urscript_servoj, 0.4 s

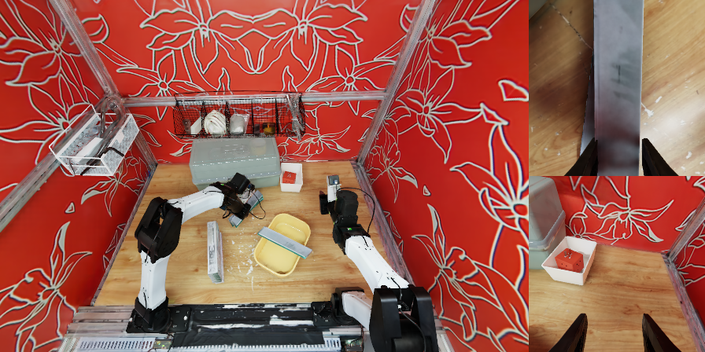R joints 1 63 31 11 3 -7, 367 -307 196, 94 -4 -35, 1 -99 13, 49. L joints -34 120 88 -40 0 1, 388 40 46, 27 -16 -95, -57 -82 -2, 37. Camera -134 -63 859, 67 0 -74, -3 -100 -3
servoj([0.0119, 1.0928, 0.5450, 0.1834, 0.0444, -0.1277]) # right
rq_move(119) # right
servoj([-0.5962, 2.0885, 1.5404, -0.6912, -0.0067, 0.0159]) # left
rq_move(152) # left

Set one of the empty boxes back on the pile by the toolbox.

rq_move(118) # right
servoj([-0.5489, 2.0812, 1.5407, -0.6796, 0.0314, 0.0914]) # left
rq_move(165) # left
